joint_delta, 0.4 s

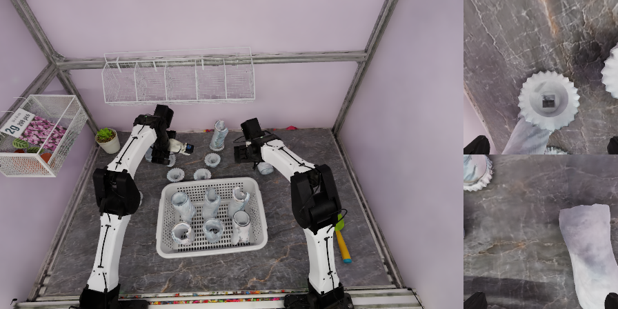R joints 21 122 100 -36 6 14, 510 -136 110, 53 7 -85, 9 -100 -3, 88. L joints -13 146 144 -70 -8 86, 551 203 100, 33 6 -94, -94 15 -31, 88. Camera -116 -50 876, 64 -1 -77, -3 -100 -1

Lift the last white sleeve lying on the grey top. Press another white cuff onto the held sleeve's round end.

R469577650301419303501 L500500500500500500501
